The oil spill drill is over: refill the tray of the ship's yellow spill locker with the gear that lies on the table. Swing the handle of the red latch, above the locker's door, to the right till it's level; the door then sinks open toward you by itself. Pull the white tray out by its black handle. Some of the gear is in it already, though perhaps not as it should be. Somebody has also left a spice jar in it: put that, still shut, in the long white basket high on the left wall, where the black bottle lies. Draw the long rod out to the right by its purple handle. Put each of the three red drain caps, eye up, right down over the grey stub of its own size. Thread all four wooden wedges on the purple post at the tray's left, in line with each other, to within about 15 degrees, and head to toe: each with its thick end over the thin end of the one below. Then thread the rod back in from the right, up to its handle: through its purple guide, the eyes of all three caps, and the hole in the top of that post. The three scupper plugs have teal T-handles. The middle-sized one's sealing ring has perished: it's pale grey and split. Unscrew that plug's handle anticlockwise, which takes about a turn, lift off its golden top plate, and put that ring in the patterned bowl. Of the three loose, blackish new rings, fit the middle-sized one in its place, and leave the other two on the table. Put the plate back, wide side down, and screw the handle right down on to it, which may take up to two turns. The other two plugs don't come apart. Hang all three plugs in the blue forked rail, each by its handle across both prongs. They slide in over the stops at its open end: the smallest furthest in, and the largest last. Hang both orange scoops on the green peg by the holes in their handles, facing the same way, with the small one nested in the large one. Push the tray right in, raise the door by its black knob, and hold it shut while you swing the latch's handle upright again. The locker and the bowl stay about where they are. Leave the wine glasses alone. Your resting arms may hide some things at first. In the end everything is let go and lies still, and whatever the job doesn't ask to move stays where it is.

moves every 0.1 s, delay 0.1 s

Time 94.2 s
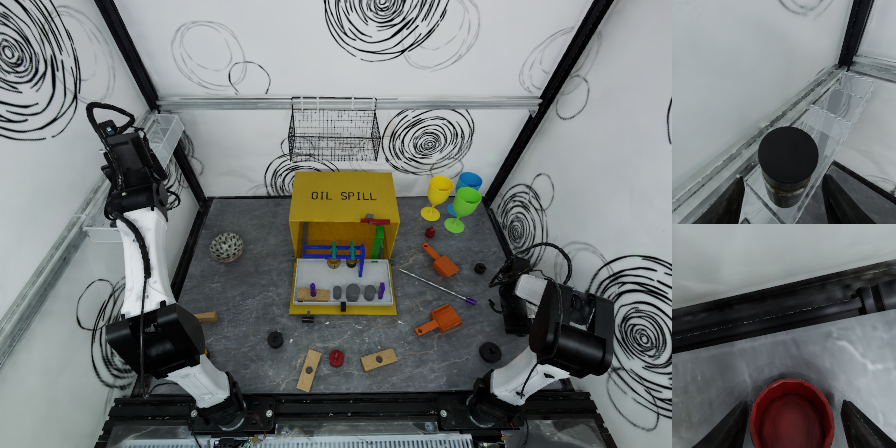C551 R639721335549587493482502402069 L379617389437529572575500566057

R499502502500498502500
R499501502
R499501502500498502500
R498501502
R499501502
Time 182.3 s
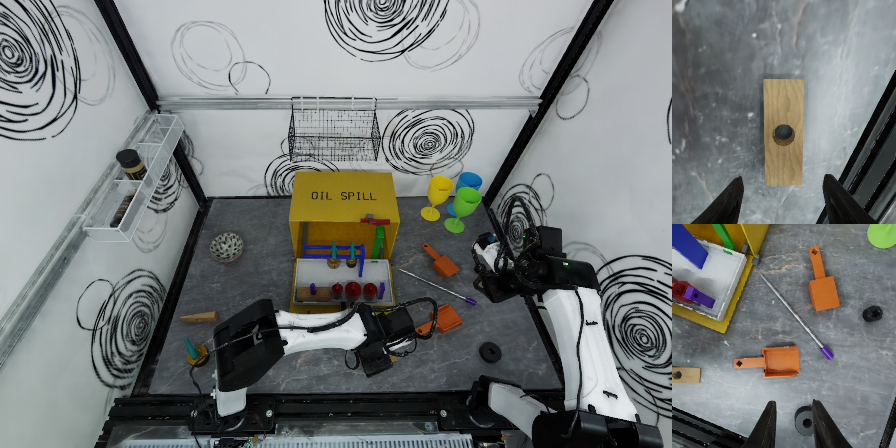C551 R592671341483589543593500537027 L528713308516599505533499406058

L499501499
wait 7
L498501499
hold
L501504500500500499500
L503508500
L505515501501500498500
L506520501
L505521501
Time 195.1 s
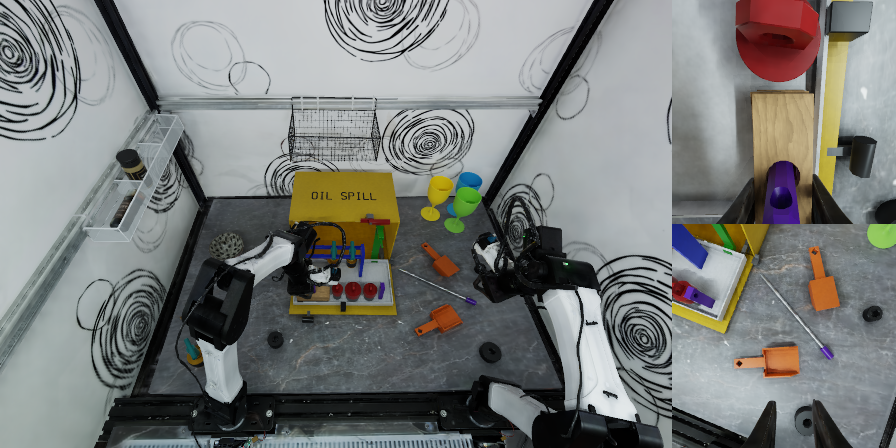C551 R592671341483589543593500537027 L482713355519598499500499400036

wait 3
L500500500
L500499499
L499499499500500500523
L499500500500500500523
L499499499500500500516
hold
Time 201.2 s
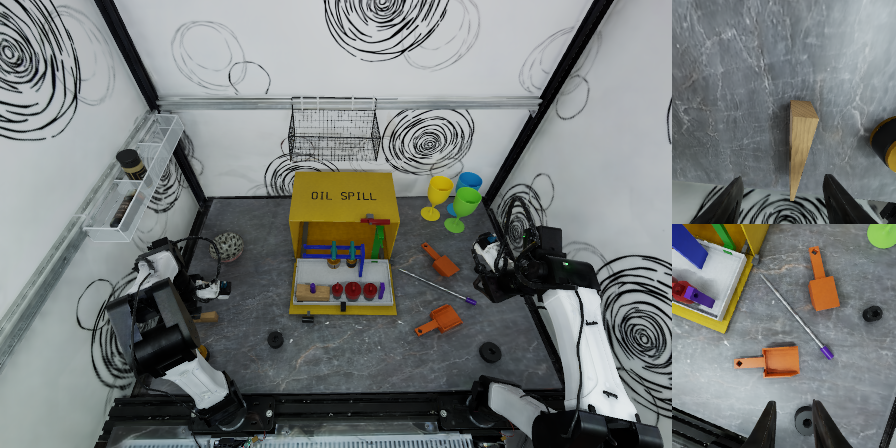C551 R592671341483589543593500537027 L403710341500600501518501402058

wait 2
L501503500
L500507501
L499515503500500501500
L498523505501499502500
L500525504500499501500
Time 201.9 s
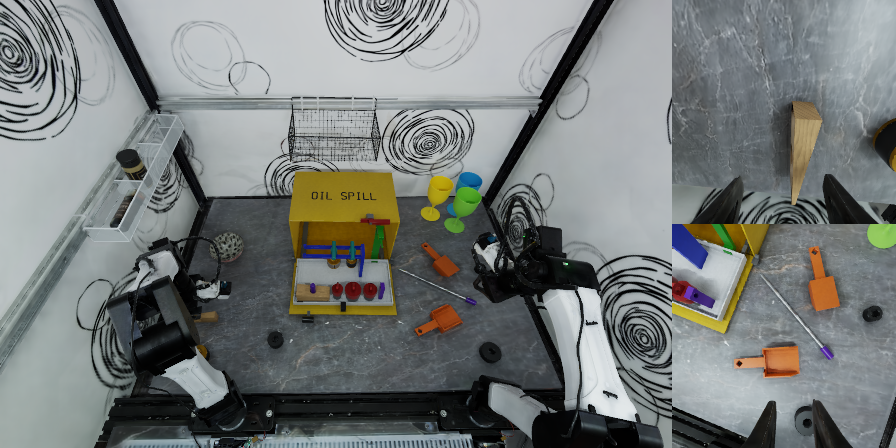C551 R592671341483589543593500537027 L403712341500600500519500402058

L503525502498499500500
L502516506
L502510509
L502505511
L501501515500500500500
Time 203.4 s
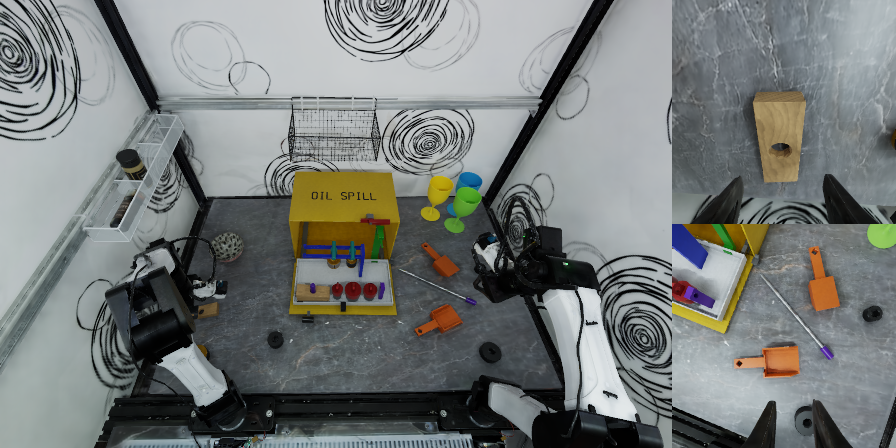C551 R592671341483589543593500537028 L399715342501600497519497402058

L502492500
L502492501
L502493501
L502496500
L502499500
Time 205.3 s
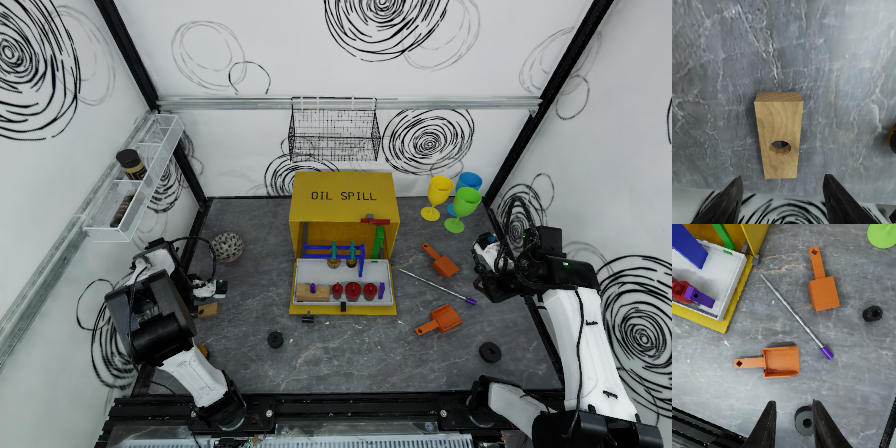C551 R592671341483589543593500537028 L400713342501600499519499402058

L496522508503500501500
L496521507
L496520506
L498519503
L499518502
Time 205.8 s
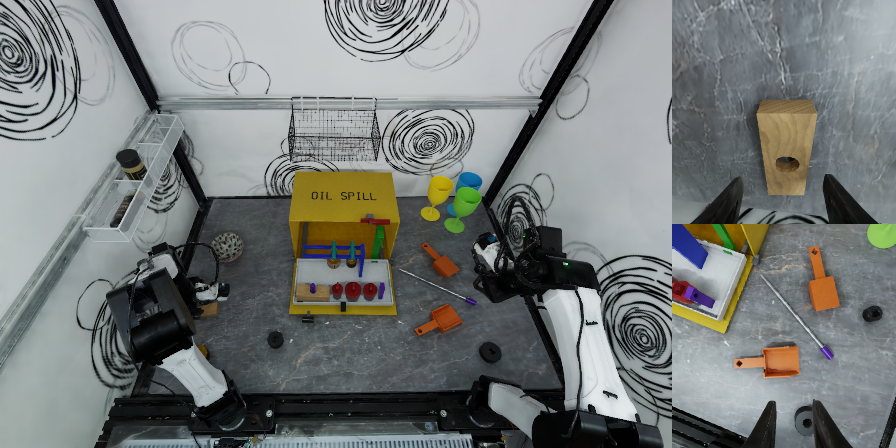C551 R592671341483589543593500537028 L399719343500600502519502402058

L498516502
L500516500498500499500
L501516498497500498500
L501514498497500498500
L501512498
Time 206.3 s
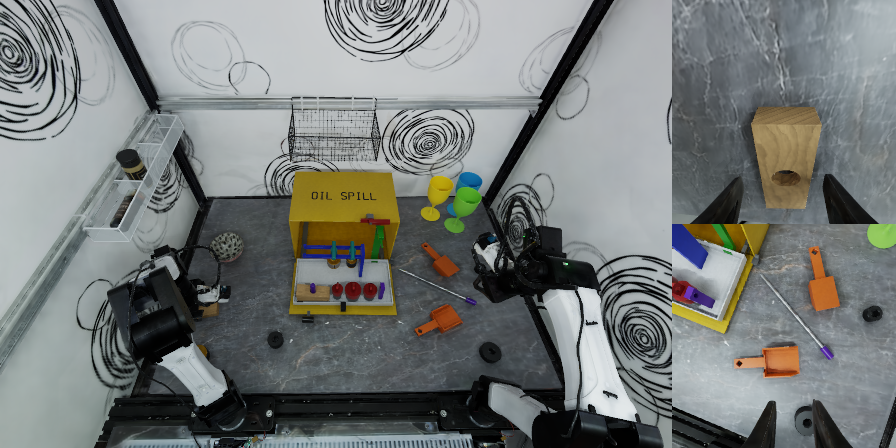C551 R592671341483589543593500537028 L399722343500600502519502402058

L500510499
L500509499
L500509499
L500510499
L500508499
L500505500
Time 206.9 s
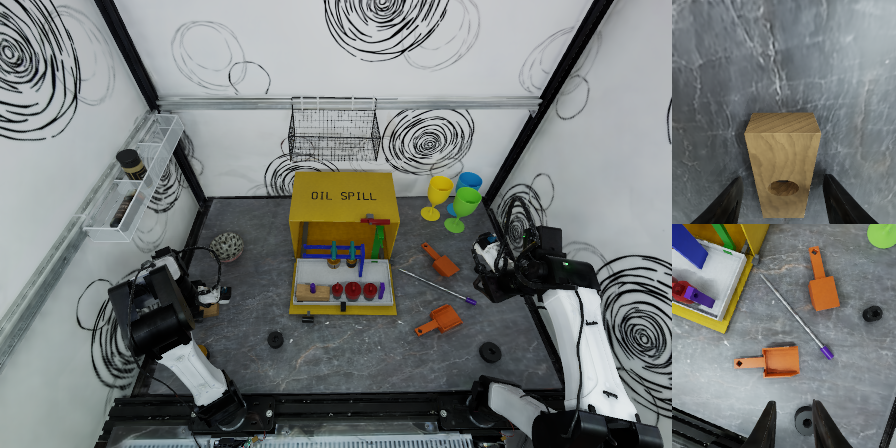C551 R592671341483589543593500537028 L400723343501600501519500402058

hold
hold
L499500500500500500466
L500500500500500500466
L499500501501500500482
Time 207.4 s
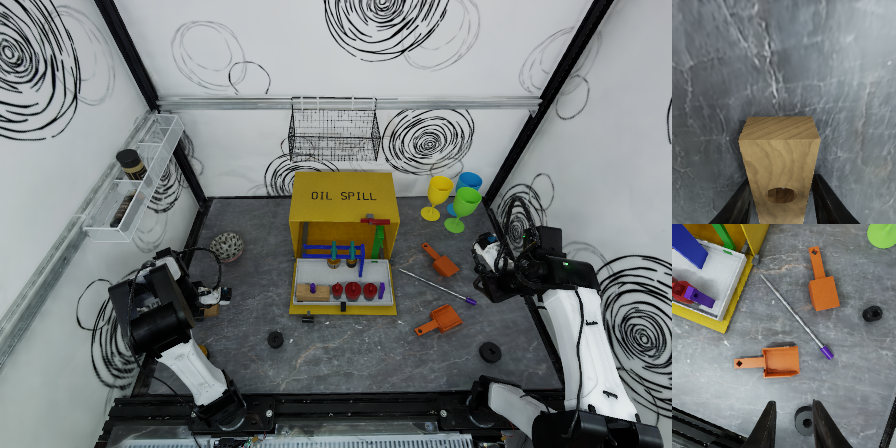C551 R592671341483589543593500537028 L400724343502600500519499402042

L499500501501500500489
L499500501501500500489
L499500501501500500489
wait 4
L501494499499500500490
L502487497498500499490
L513472496497499499490
L522458497497498500490
L537448502499498503490
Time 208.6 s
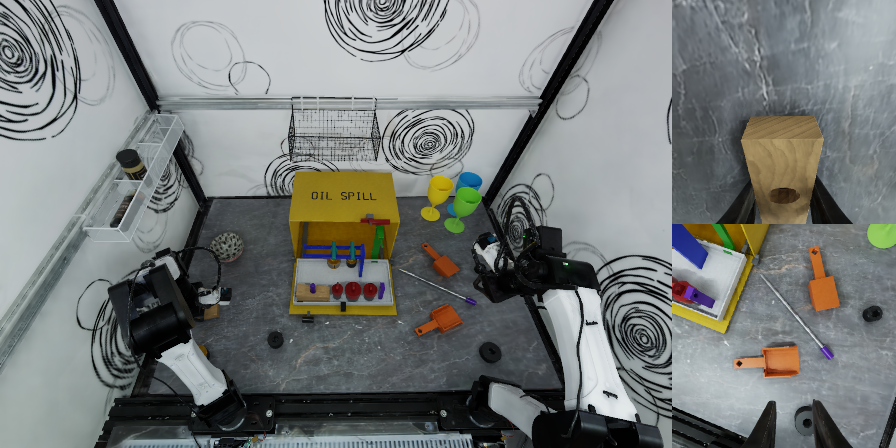C551 R592671341483589543593500537028 L402723341504600497520496402036

L550444506500499505490
L550453504499499505490
L544463501498498505490
L537469500498497505490
L523475499500496505490
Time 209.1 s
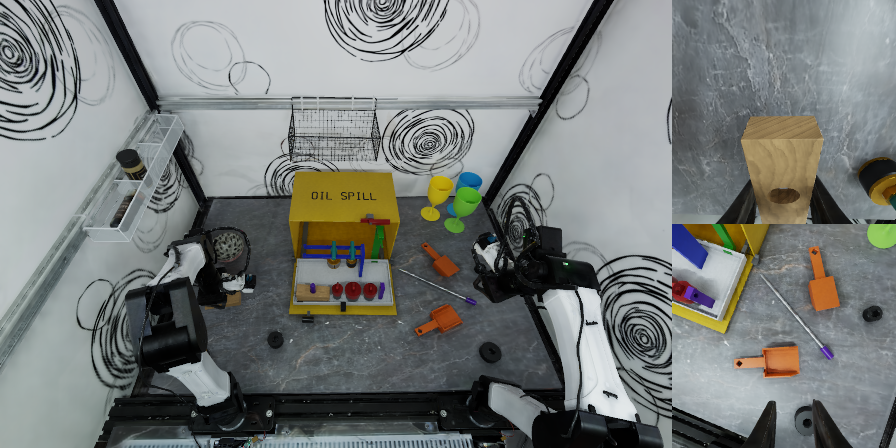C551 R592671341483589543593500537028 L421708345501600496515496401036

L523474502501497505490
L527473504502498505490
L533471506503499506490
L527475505503499505490
L526476503503498505490
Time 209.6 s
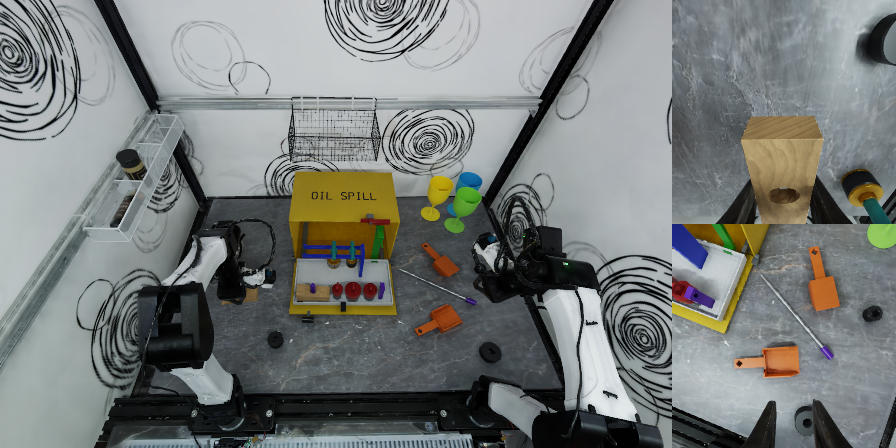C551 R592671341483589543593500537028 L435703346498600495513495401036

L527476504503498505490
L534475507503500506490
L527478506503500505490
L527482505502499505490
L528486504500499505490
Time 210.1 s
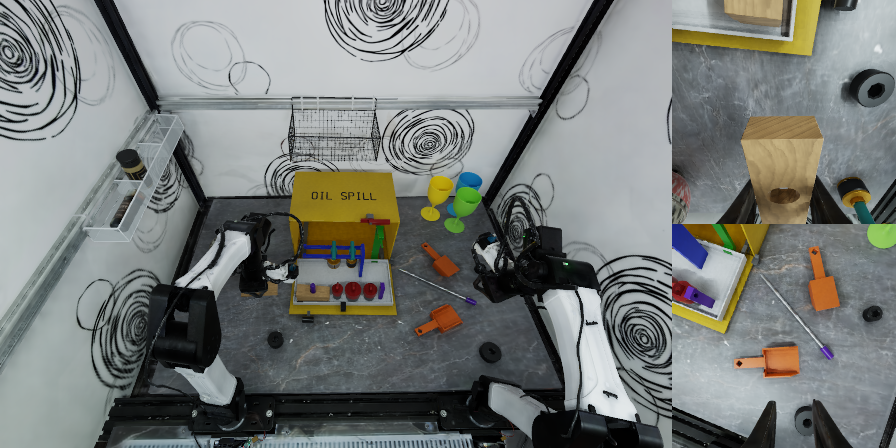C551 R592671341483589543593500537028 L449697349495600498510498401036

L535486506500500505490
L528488505501500504490
L527489505501499504490
L529489506501500505490
L533489509502501505490
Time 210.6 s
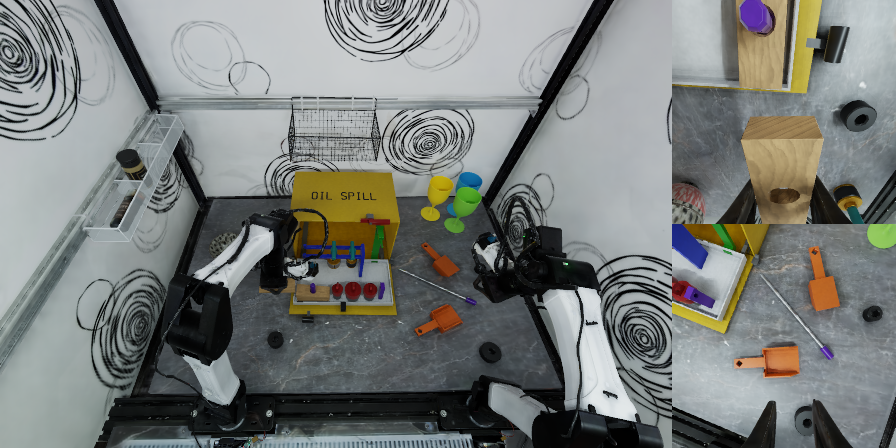C551 R592671341483589543593500537028 L462695350493600497508497400036

L538491508503502505490
L535493507502501504490
L524493506502500504490
L521496507503500503490
L518497506503500503490
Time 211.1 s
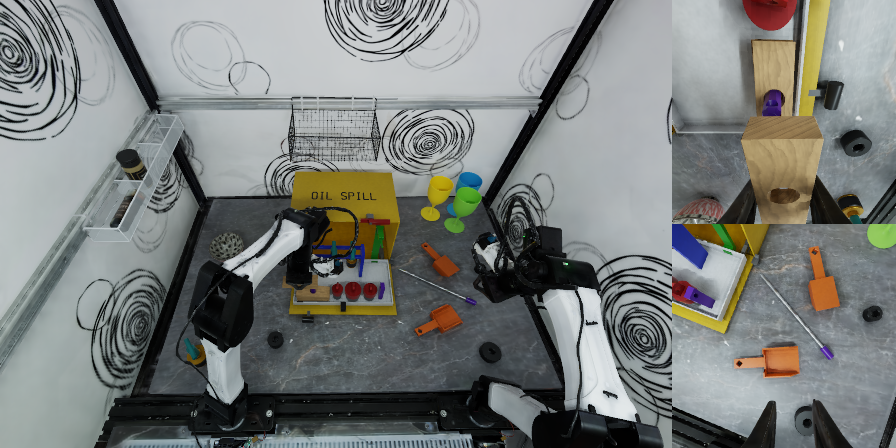C551 R592671341483589543593500537028 L477695353490599498503498400036

L519497508503500503490
L514496507503500503490
L509498506503500502490
L505500505504500502490
L505501506504501502490
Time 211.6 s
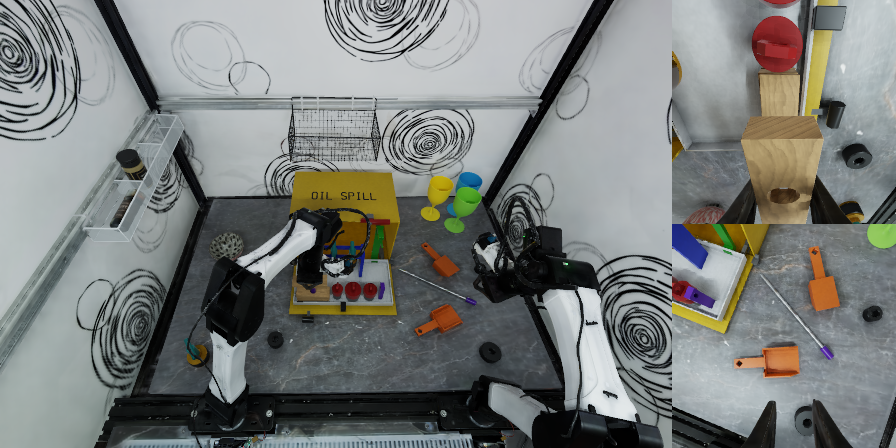C551 R592671341483589543593500537028 L483697355489599498502498400036

L507503506504501501490
L506504506504501501490
L503504504503501502490
L500505501501501503490
L498505499500500504490
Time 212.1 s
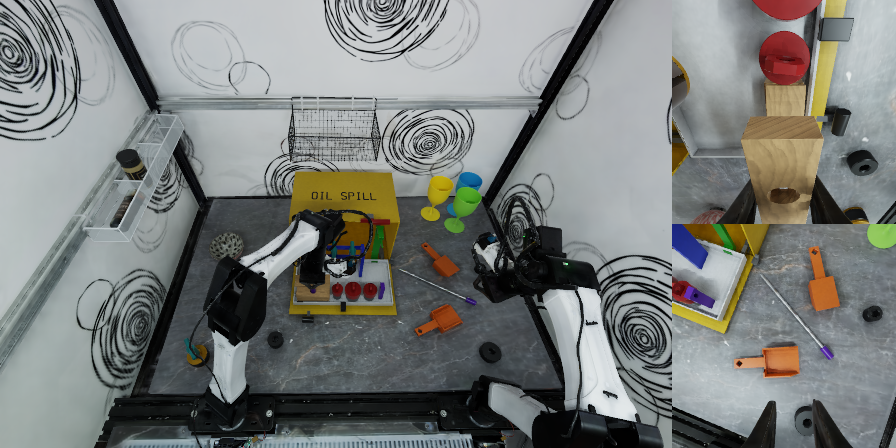C551 R592671341483589543593500537028 L485698356490599500501500400036

L498504499500500503490
L498501499501500503490
L498500500502501503490
L499499501502501502490
L499499501502501502490
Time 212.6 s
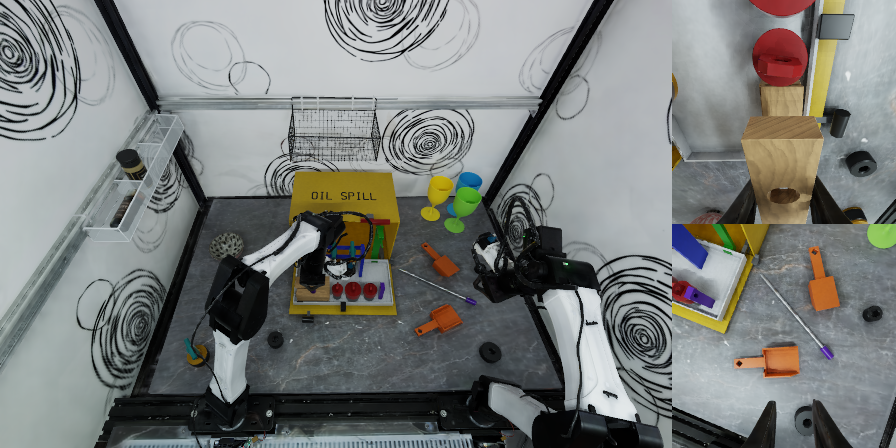C551 R592671341483589543593500537028 L485700355489599498501498400036

L499498501502500502490
L499498501
L500498501
L499498501
hold
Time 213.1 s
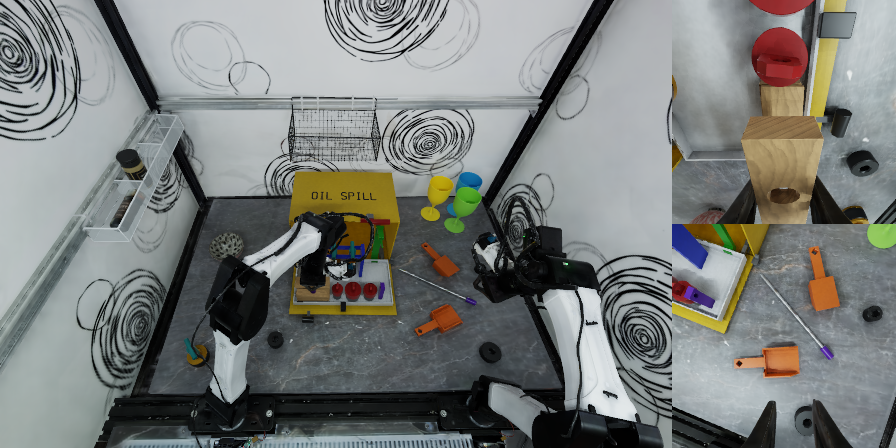C551 R592671341483589543593500537028 L485700355487599499501499400036

hold
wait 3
L501500501501501500490
L501501501501502501490
L501503501
L501506502
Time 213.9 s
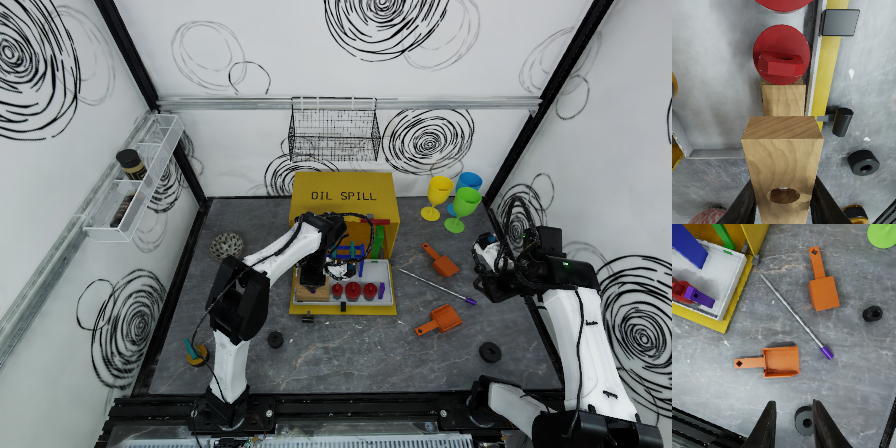C551 R592671341483589543593500537028 L485700355487599500501500400036

L501509502
L501512501
L500511500
L501511501
L501512501
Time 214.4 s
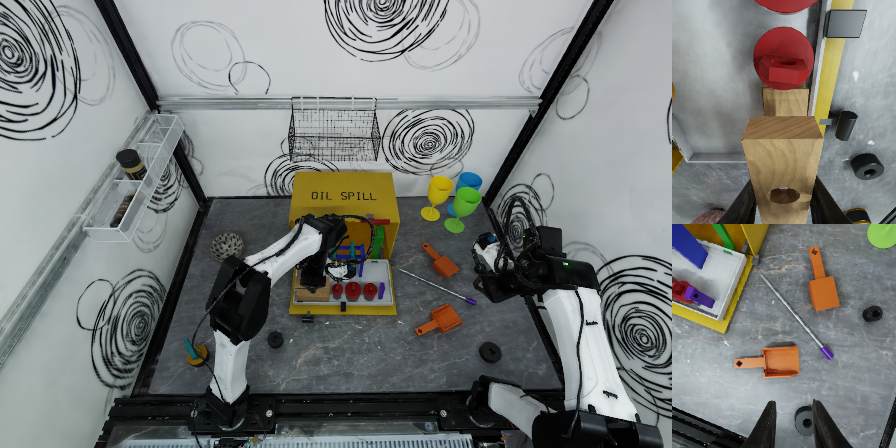C551 R592671341483589543593500537028 L485702356487599501501501400036

L501514501
L500516500
L500515500
L500515500
L501515501
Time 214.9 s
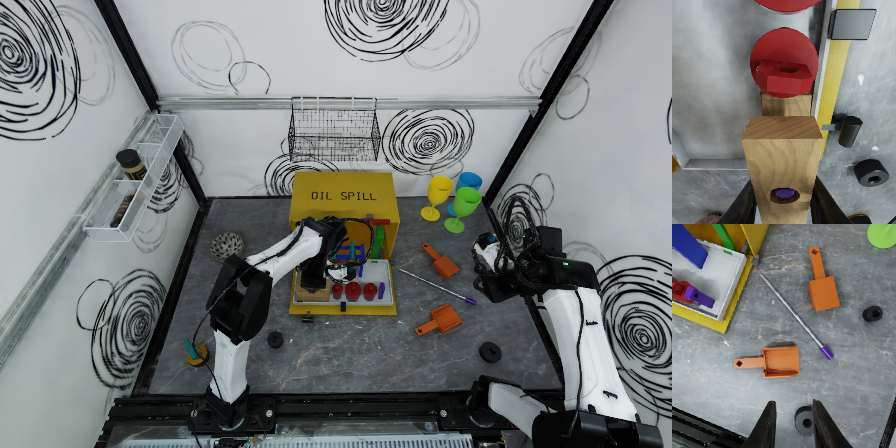C551 R592671341483589543593500537028 L485704356487599501501501400036

L501516501
L501516501
L501514500
L500513500
L500513499
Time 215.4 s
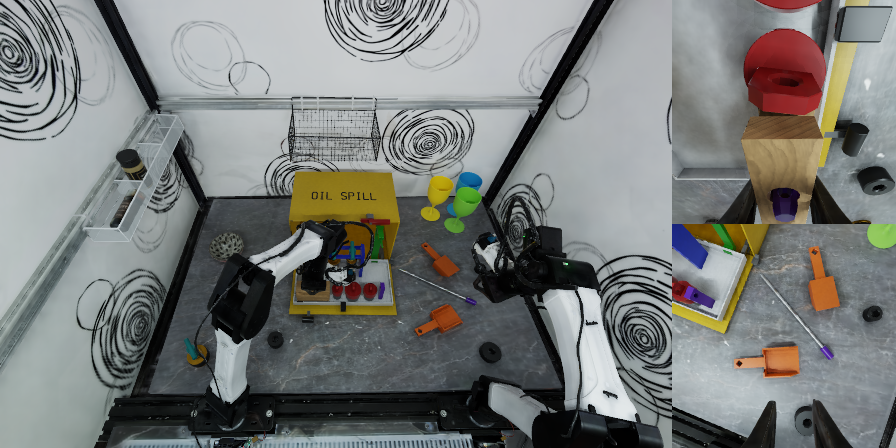C551 R592671341483589543593500537028 L485708356486599501501501400036

L500511499
L500509499
L500507500
L500506499
L500506499
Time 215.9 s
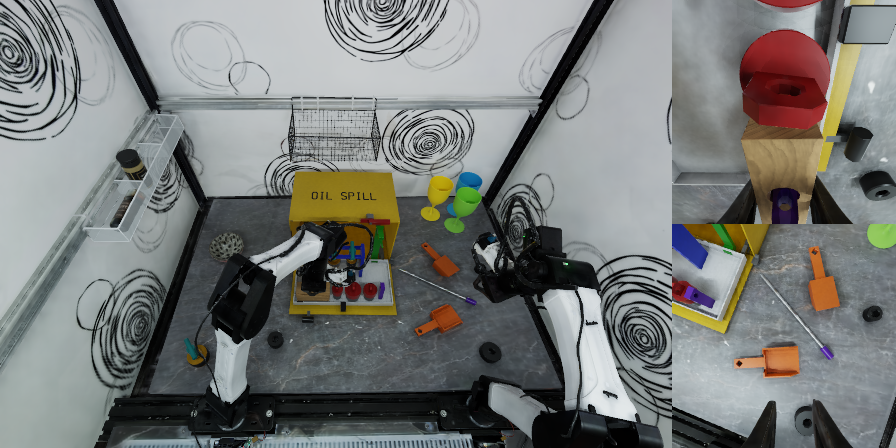C551 R592671341483589543593500537028 L485709356487599501501501400036

L500506499
L500506499
L500505499
L500502499
hold
hold
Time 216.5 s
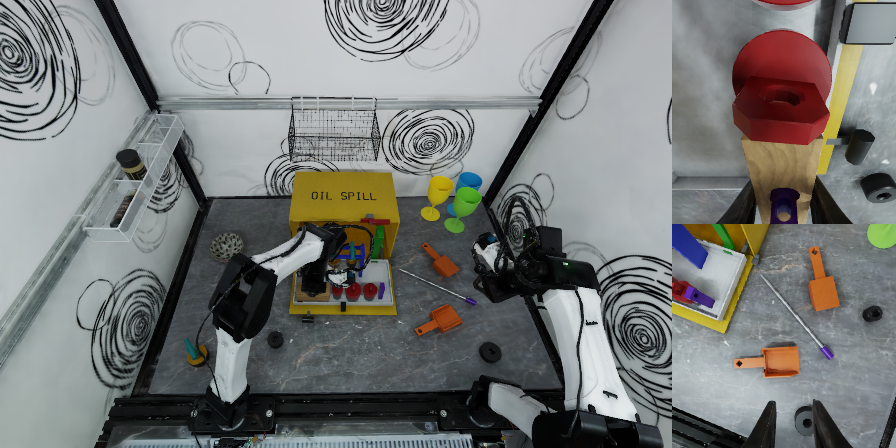C551 R592671341483589543593500537028 L485710356486599501500501400036

R502505502500497498500 L500500499
R505511505499493497500 L500498499
R511523510498486494500 L500498499500500500523
R515534513497480492500 L500498499500500500523
R517540514496477491505 L499495498499499501516
R517540515496475491505 L499492497
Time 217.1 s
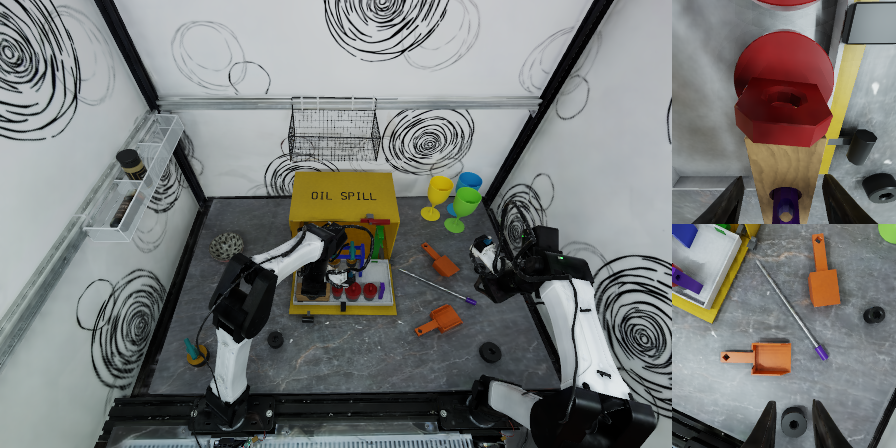C551 R596678343484592537588497547029 L485710356486599502500502400058

R513531513498479493500 L499491497
R513532512497480493500 L499482495498499501500
R515534511496480493500 L499474494498499502500
R513530508496483494500 L499473495
R515534506494484494505 L503465499500498499500
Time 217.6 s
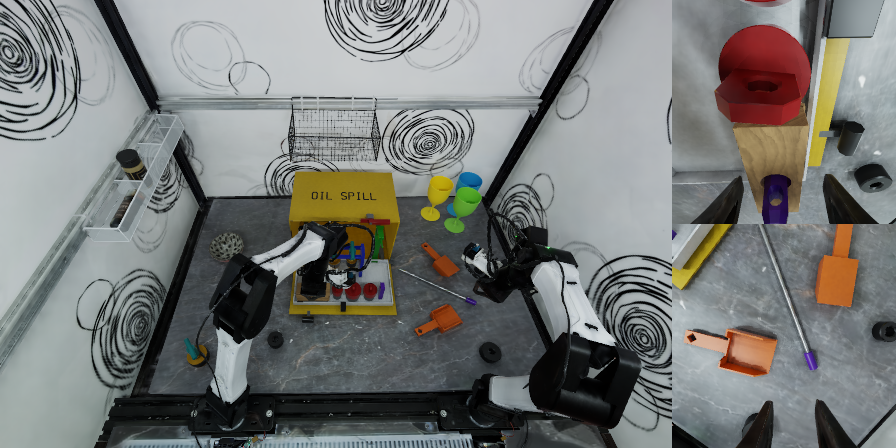C551 R601691348483595527575495566032 L485708354484599499499499400058

R515534505494483494505 L506459502502496498500
R515536505493483494500 L514460508508493492500
R515535504493484494500 L518468509513490488500
R513530504494485494500 L517477500515487484500
R512526504495486494500 L518477497518485479500
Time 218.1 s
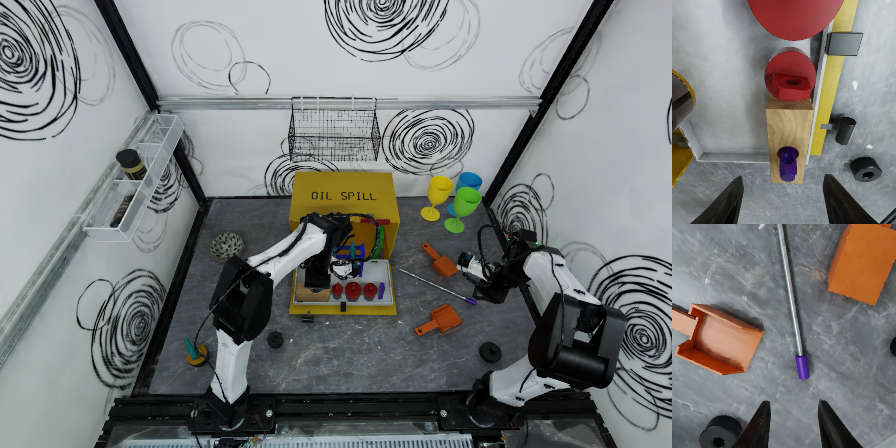C551 R606705351484597516561497579036 L488700356488599504503504400058

R511522503495488495500 L519477496518484476500
R510519503495490496500 L522478499519483474500
R508513502496492497500 L524481501518483472496
R506509502497494498500 L525483501517483471500
R505504500498496499500 L526482502517484469500
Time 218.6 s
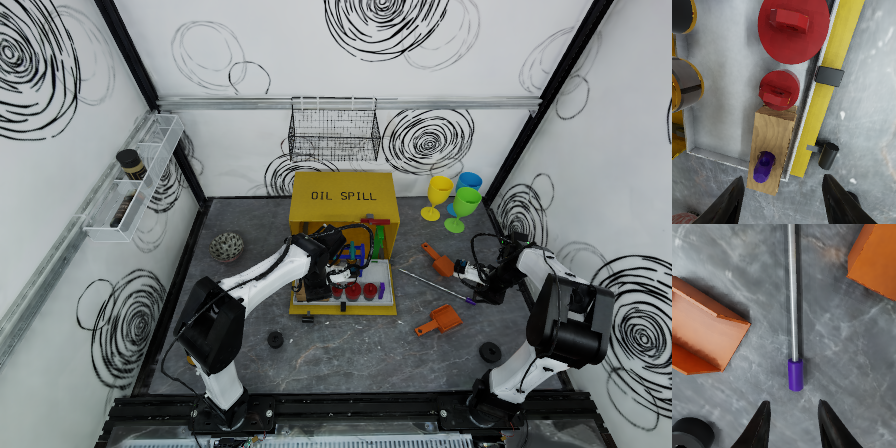C551 R609713353486599509551499586036 L491699350506598519522518404056

R503502500 L527481503517485468500
R503501499 L528480503516486467500
R502501499 L529479504516486466500
R502501498 L529478504515487465500
R502501498 L529477504514488464500
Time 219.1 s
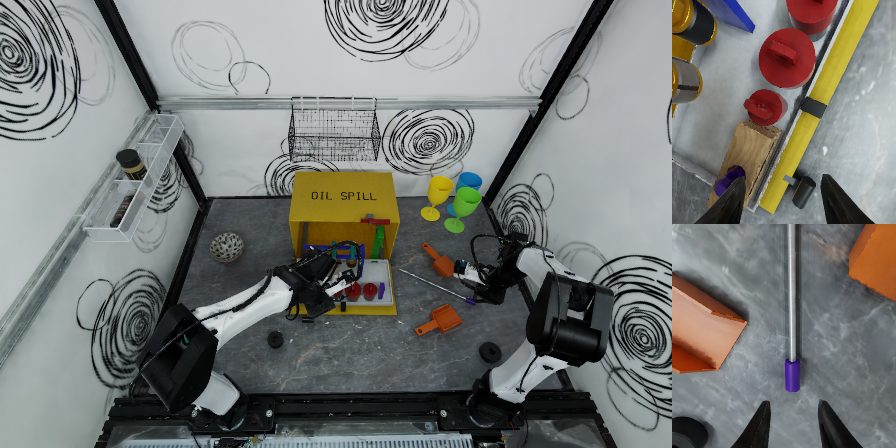C551 R609714353487599509549499587036 L495702344527590535542521412055

R501501498 L527477503513490464500
R500501497 L526478503512491465500
R499500497 L525478503511493468500
R499500497 L524477504511494470500
R499500498 L523476505510495472500
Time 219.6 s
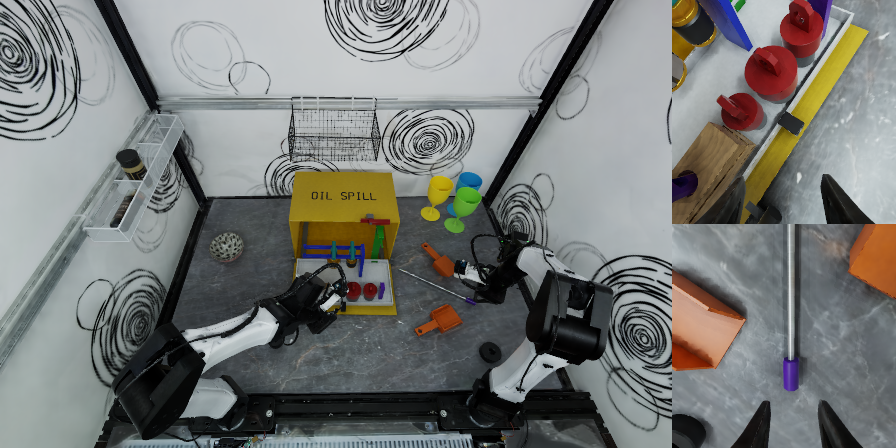C551 R610714353487599508549500587036 L498707339546577544557512419055

L521476505510496473500
L519476506509497475500
L518476506509497477500
L517474508508498481500
L515476507507499485500
